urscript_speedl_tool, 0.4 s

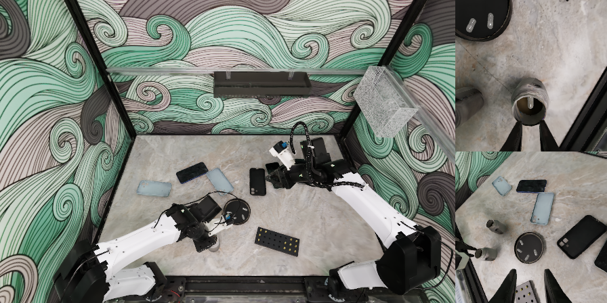R 156 670 448, -69 65 31, 63 34 70, 30. L -63 815 281, 24 96 12, 42 1 -91, 20. Camera 908, 0 77 64, 100 0 0

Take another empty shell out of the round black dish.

speedl(in_tool([0.000, 0.000, 0.000, 0.00, 0.00, 0.00]), a=5) # right
rq_move(171) # right
speedl(in_tool([0.103, -0.047, 0.000, -0.09, 0.06, 0.37]), a=5) # left
rq_move(197) # left
